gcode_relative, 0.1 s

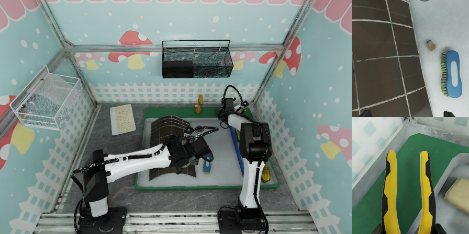R 562 -367 89, 61 -52 -60, -76 -58 -27, 46. L 236 -61 183, 55 -14 -82, -19 -98 4, 64. Camera -126 -7 878, 64 0 -77, 2 -100 2

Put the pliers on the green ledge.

T1 G91 G1 X4.0 Y-3.5 Z0.0 A0.7 B-0.1 C-2.7 S35.4
T2 G91 G1 X-1.6 Y-8.1 Z-6.2 A-0.4 B0.2 C0.3 S63.8
